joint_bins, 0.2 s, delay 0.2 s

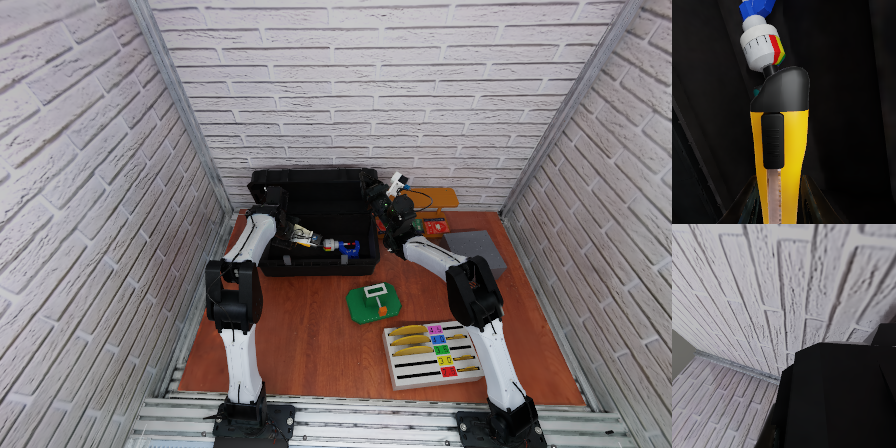R joints 28 138 110 46 -4 82, 610 28 311, 81 50 30, 33 3 -94, 7. L joints -3 120 105 -50 10 103, 505 251 131, 40 -19 -89, -86 25 -44, 29. Camera -91 82 894, 65 3 -76, 3 -100 -2

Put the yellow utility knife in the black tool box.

128 128 128 128 128 128 18 129 146 147 111 130 128 0
